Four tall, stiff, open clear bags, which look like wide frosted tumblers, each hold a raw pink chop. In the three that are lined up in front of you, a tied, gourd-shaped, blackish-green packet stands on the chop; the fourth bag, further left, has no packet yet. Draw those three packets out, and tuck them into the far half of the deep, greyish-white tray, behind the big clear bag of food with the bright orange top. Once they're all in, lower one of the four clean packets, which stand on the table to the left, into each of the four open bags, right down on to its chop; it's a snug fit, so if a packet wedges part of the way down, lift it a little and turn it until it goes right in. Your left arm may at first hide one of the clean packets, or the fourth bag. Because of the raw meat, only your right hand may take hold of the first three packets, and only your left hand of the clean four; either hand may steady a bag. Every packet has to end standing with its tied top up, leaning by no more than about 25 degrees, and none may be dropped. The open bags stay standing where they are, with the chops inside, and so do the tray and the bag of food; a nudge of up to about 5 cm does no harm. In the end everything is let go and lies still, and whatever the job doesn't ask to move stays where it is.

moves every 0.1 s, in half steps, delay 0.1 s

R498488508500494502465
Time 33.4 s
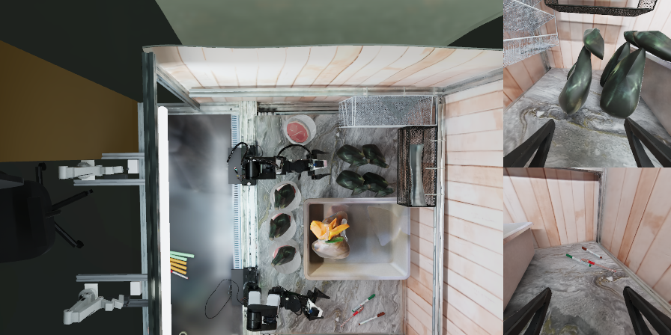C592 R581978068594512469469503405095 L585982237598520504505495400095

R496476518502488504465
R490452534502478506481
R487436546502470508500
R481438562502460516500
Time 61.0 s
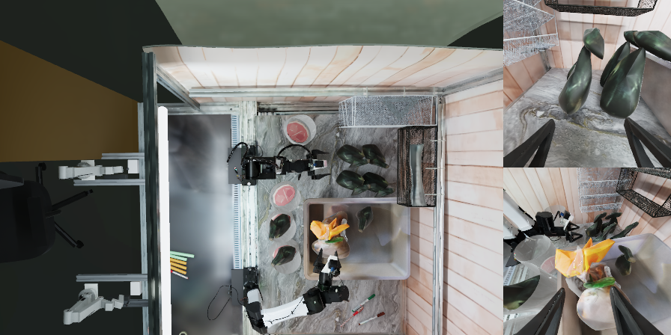C592 R573933147518549585598501478059 L585982237598520504505495400095

R424496509
R406510513500498504500
R424504511
R428500509500498500500
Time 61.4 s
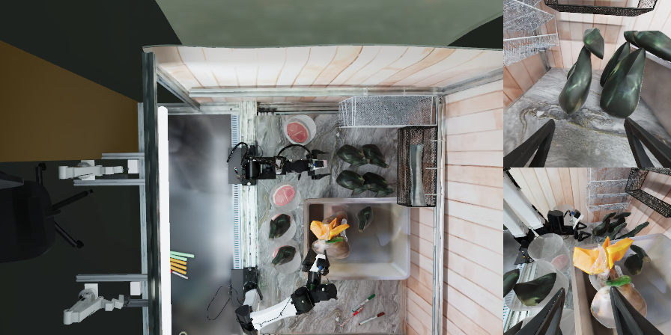C592 R561933149517549585598501480059 L585982237598520504505495400095

R426506509
R408516513498498504500
R428510509
R434506509
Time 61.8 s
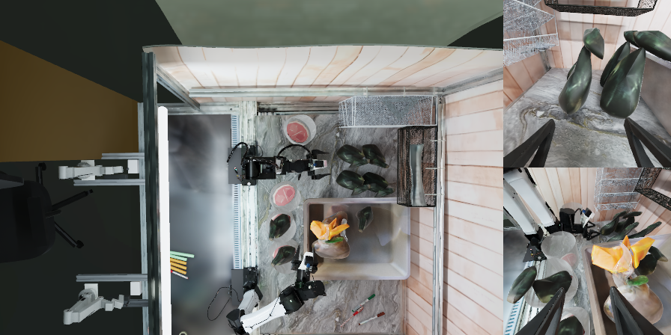C592 R549934150515550585598500482059 L585982237598520504505495400095

R432514509
R412524513498500506500
R436512509
R442514509
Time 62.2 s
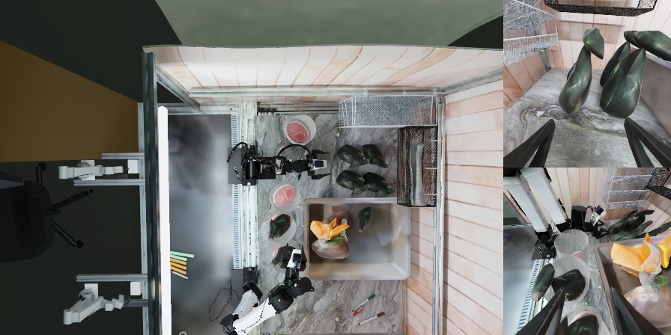C592 R537936152513551585599500485059 L585982237598520504505495400095

R440524511
R424534515498502504500
R444520509
R462516509502506500500
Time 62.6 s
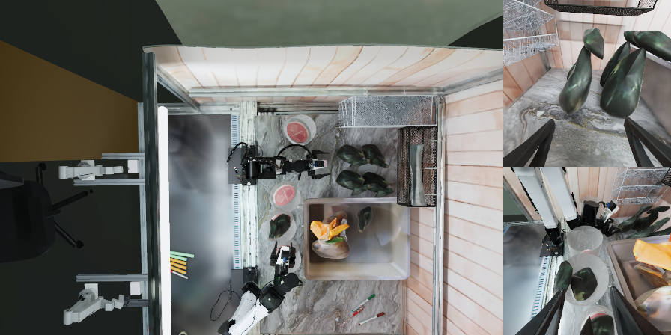C592 R526939154511552585599501487059 L585982237598520504505495400095

R472520508502508500500
R466524508
R472518508
R480510506504506500500
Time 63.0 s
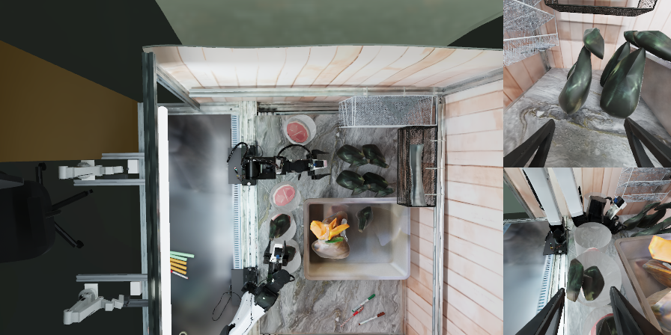C592 R520943155511554584599501486059 L585982237598520504505495400095

R484506506504504500500
R486506506504504500500
R484508504
R482508504
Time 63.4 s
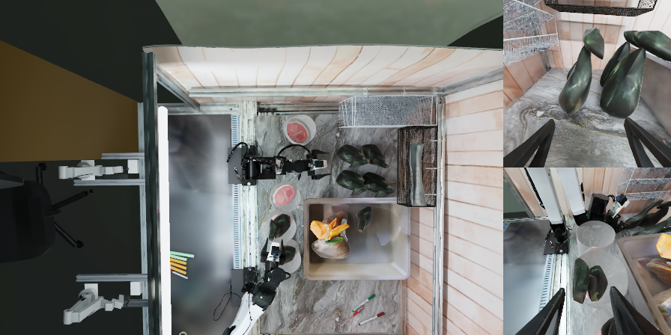C592 R518945156512554583599500486059 L585982237598520504505495400095

R482508504
R488502504506502500500
R494500502506502500500
R498498502506502500500
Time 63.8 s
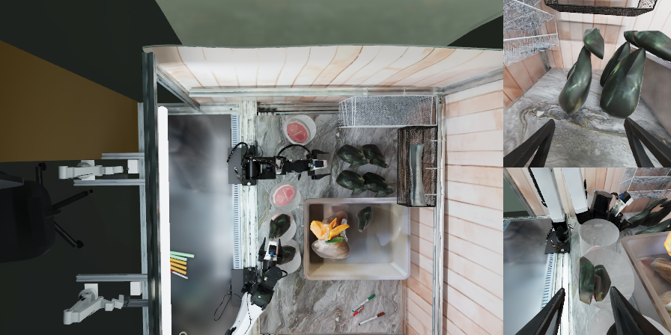C592 R515946157512554583599500486059 L585982237598520504505495400095

R498498502506502500500
hold
hold
R496498500
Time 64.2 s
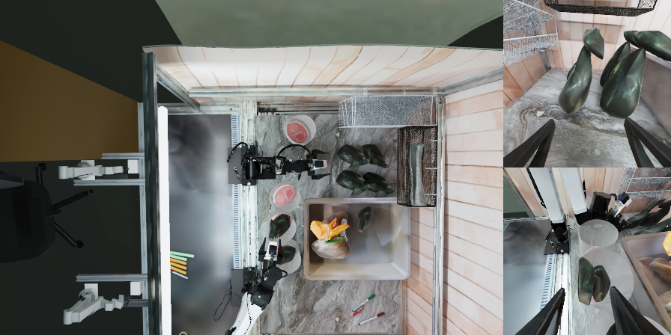C592 R516946157513554584599500485059 L585982237598520504505495400095

R496496500
hold
hold
hold
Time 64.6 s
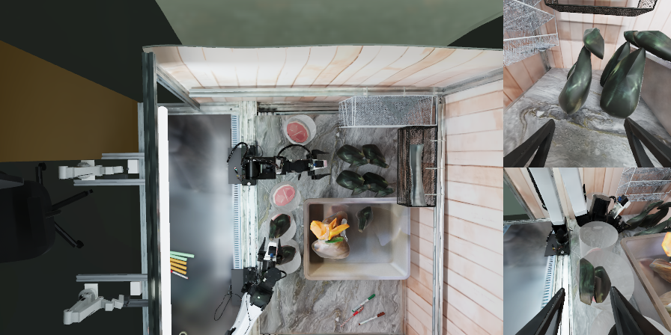C592 R515946157513552585599500484059 L585982237598520504505495400095

hold
R502518516
R502528528500502500500
R504530530
R508526530
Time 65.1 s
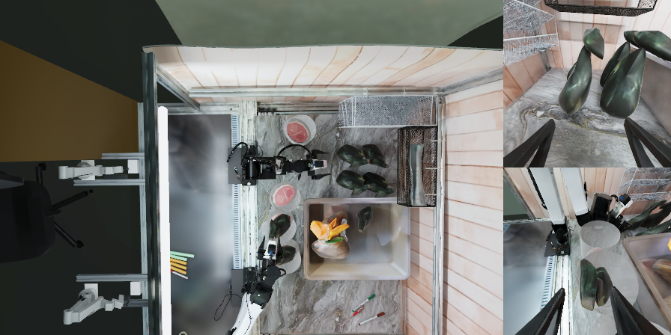C592 R514949159512552584599501485059 L585982237598520504505495400095

R512516528
R510516526
R508516524
R506512520
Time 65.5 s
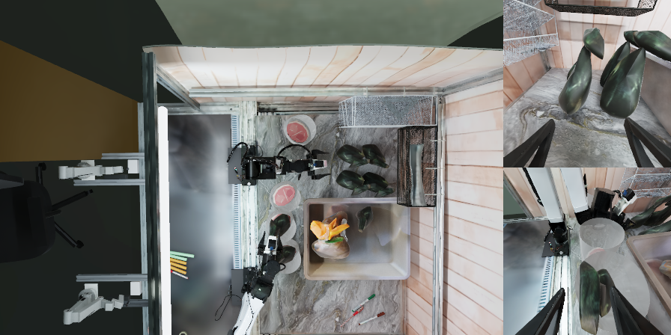C592 R515952163513552584599501484059 L585982237598520504505495400095

R506510518
R506510516
R506514516
R506516516
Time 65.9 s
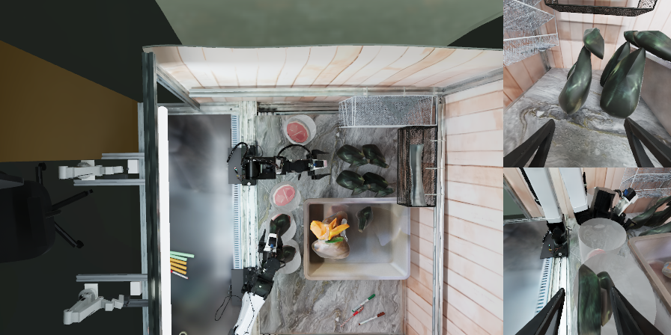C592 R516954165513552585599501484059 L585982237598520504505495400095

R504512512498502500483
R504508508498502500483
R502502504500502500490
R504502504
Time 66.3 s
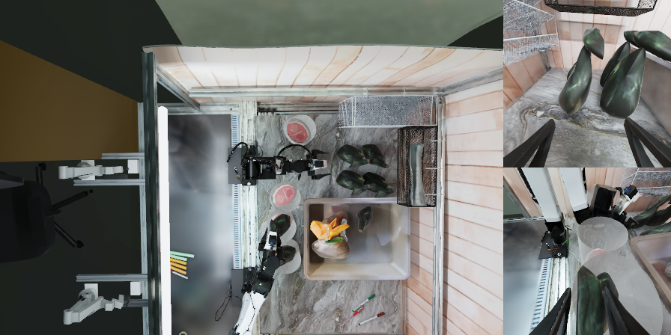C592 R516955166514552584599501484043 L585982237598520504505495400095

R502502502
R502504502
R502504502498500500460
R500504502498500500460
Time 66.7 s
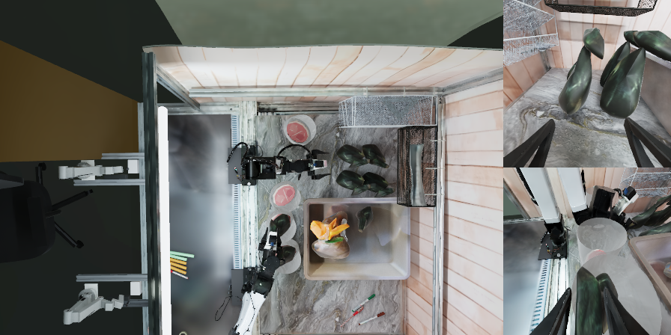C592 R516955166514551585599501483034 L585982237598520504505495400095

R500504500498500500476
R500504500498500500478
R500504500498500500478
R500504500498500500478
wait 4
R498482500
R498460500
R496428500
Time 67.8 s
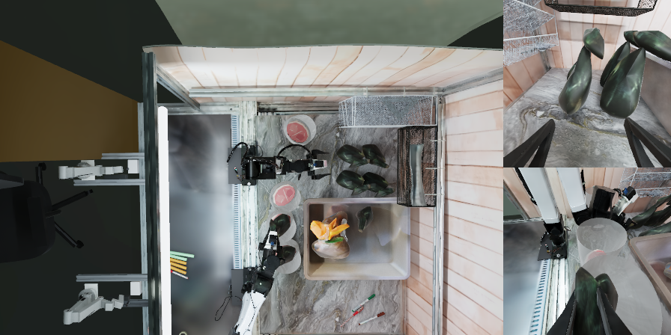C592 R516955167514552584599501483023 L585982237598520504505495400095

R494398498
R494364498508500498490
R498338502514500496490
R500326502516500494490
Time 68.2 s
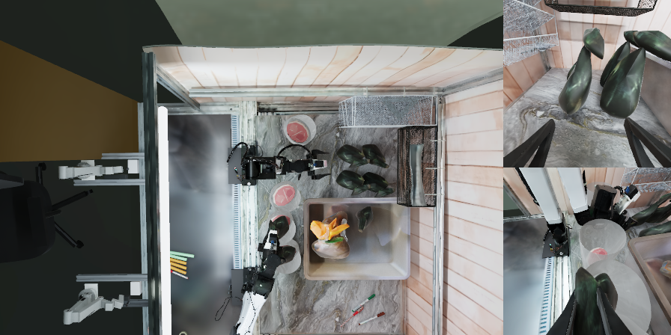C592 R515947167513558580599502483023 L585982237598520504505495400095

R500328500514500494490
R500334496512500496490
R498336492512500496490
R498376490512500496490
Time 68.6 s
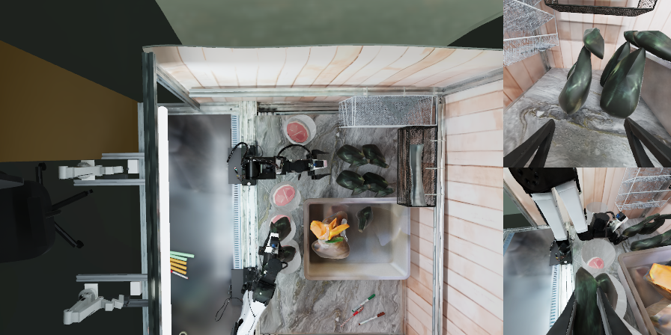C592 R516925169513557581599502483023 L585982237598520504505495400095

R496418488512500496490
R496454488512500496490
R496464492510500496490
R498456496516500494490
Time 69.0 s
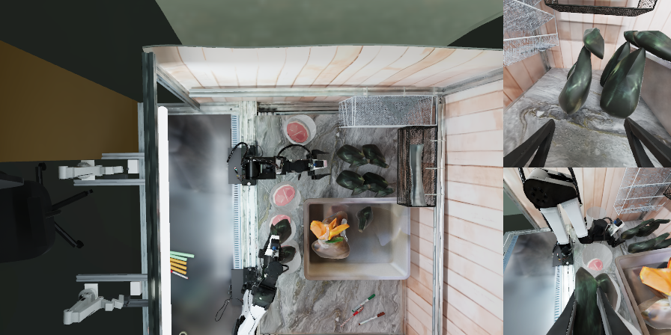C592 R516917168513558580599502483023 L585982237598520504505495400095

R498454496516500494490
R500456496516500494490
R500456496514500496490
R500458498514500496490
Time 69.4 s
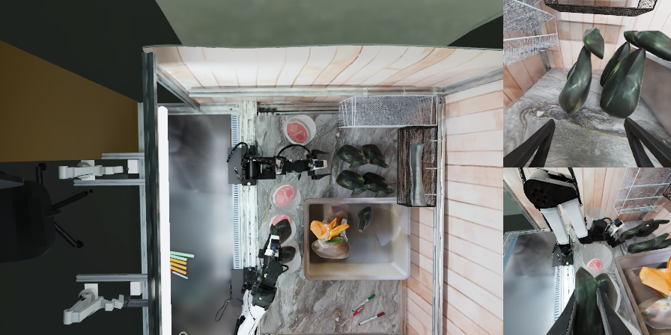C592 R516917168513558581599502483023 L585982237598520504505495400095

R500466498512500496490
R500480498508500498490
R502492502
R504498508
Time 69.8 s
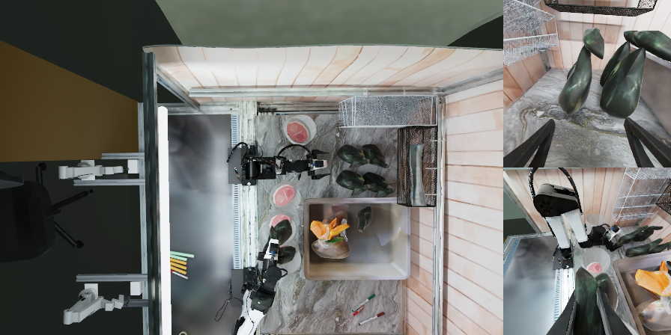C592 R515912167514553583599501483023 L585982237598520504505495400095

R504500508
R502502506
R502504506
R502506504
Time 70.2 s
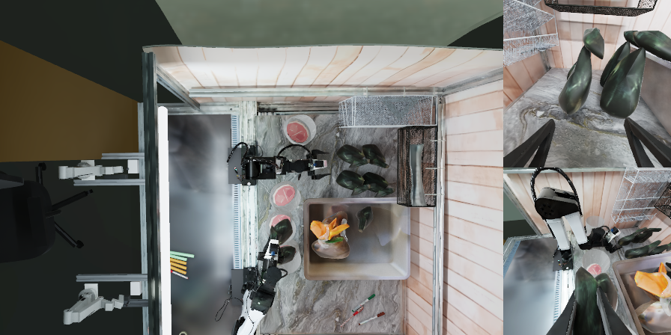C592 R515911167514552584599500483023 L585982237598520504505495400095

R500506504
R500508504
R498508504
R500508504
R500506502
R500504502
